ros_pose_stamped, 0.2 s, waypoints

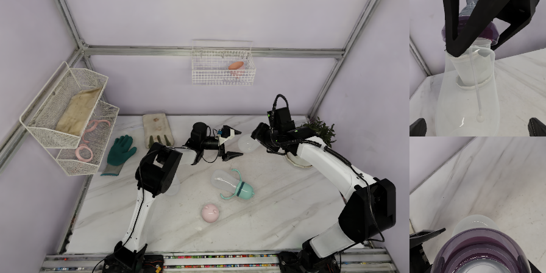R 412 -171 207, 65 13 -75, -36 -82 -45, 66. L 422 -92 156, 0 -100 -4, -97 1 -26, 93. Camera -143 82 870, 65 -3 -76, -2 -100 2
right_pose: {position: {x: 0.4118, y: -0.1713, z: 0.2067}, orientation: {x: -0.900, y: 0.255, z: -0.313, w: 0.163}}
right_gripper: {position: 0.0662}
left_pose: {position: {x: 0.4224, y: -0.0920, z: 0.1560}, orientation: {x: 0.436, y: -0.572, z: 0.550, w: 0.424}}
left_gripper: {position: 0.0927}

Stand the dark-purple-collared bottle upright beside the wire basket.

right_pose: {position: {x: 0.4369, y: -0.1426, z: 0.1854}, orientation: {x: -0.937, y: 0.182, z: -0.285, w: 0.085}}
right_gripper: {position: 0.0258}
left_pose: {position: {x: 0.4221, y: -0.0562, z: 0.1830}, orientation: {x: 0.512, y: -0.519, z: 0.574, w: 0.373}}
left_gripper: {position: 0.0932}
